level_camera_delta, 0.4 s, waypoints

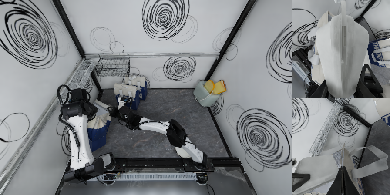R -268 639 435, -85 8 53, 31 88 37, 2. L -346 574 347, -28 87 41, 55 -20 81, 40. Camera 900, 0 77 64, 100 0 0

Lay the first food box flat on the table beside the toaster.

R499478496503498507498 L516447510518520507494
